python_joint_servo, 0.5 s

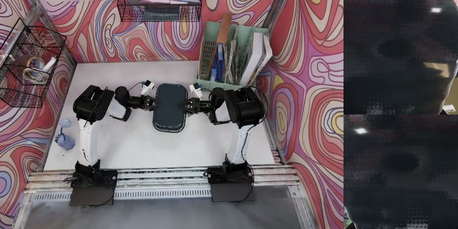R joints 8 113 34 68 -79 55, 308 -95 123, 6 100 -4, 41 -6 -91, 66. L joints -21 128 52 85 80 -74, 319 6 124, -18 -98 2, -41 9 91, 63. Camera -187 -44 882, 51 -1 -86, -3 -100 -1
right.servo_j([0.147, 1.969, 0.598, 1.183, -1.374, 0.966])
right.gripper.move(0.066)
left.servo_j([-0.370, 2.240, 0.910, 1.485, 1.394, -1.288])
left.gripper.move(0.063)

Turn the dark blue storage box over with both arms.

right.servo_j([0.305, 2.201, 0.779, 1.426, -1.288, 1.581])
right.gripper.move(0.033)
left.servo_j([-0.212, 2.204, 0.788, 1.409, 1.438, -1.575])
left.gripper.move(0.023)
